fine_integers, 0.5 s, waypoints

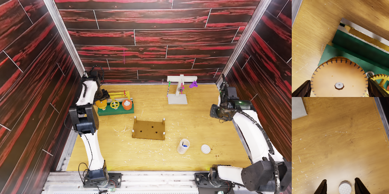R 292 -332 214, 41 -13 -90, -32 -95 -1, 40. L 454 378 129, 16 9 -98, 51 -86 1, 77. Camera -124 62 885, 63 0 -77, 0 -100 -1
29209,-33208,21369,29621,-4951,6752,3993,45404,37775,12866,-29810,-8091,-2734,7690

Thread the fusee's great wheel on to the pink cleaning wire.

29226,-33193,21385,29624,-4948,6784,4004,45109,37761,14336,-29822,-8083,-2447,3639
